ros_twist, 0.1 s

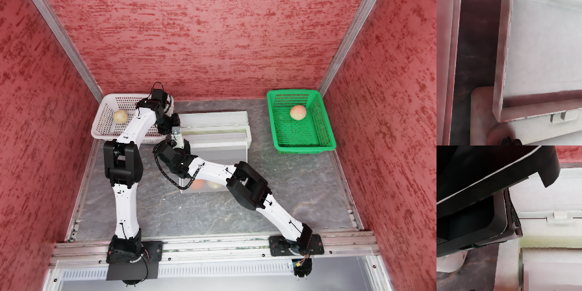R 429 151 97, 89 7 -44, 6 -100 -5, 46. L 499 159 90, 24 -36 -90, 10 -91 39, 0. Camera -115 -1 948, 52 -2 -85, -4 -100 0

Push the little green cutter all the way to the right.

right_twist: {linear: {x: 0.002, y: 0.004, z: -0.005}, angular: {x: 0.01, y: -0.01, z: -0.04}}
right_gripper: {position: 0.045}
left_twist: {linear: {x: -0.006, y: 0.005, z: -0.003}, angular: {x: -0.06, y: -0.04, z: 0.00}}
left_gripper: {position: 0.000}
